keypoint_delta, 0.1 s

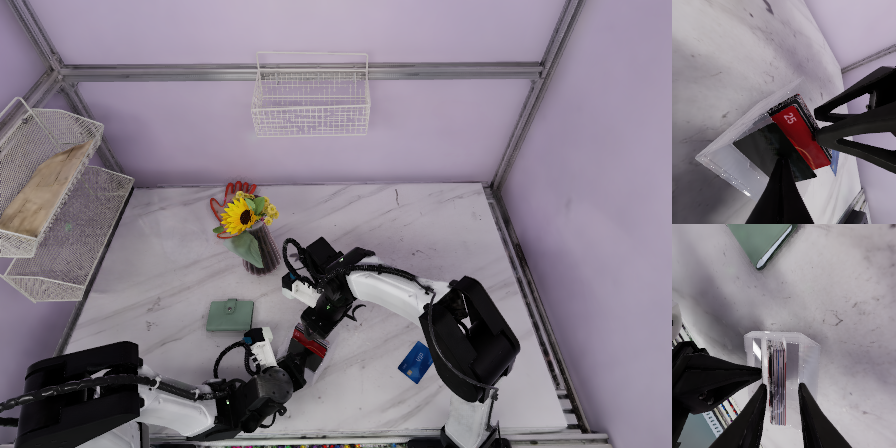R -50 803 356, -38 92 -10, 54 30 79, 29. L -78 837 305, 44 53 73, 69 -72 11, 0. Camera 882, 0 78 63, 100 0 0

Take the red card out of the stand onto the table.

R497515497504499489509503496 L498502497502504496502503496
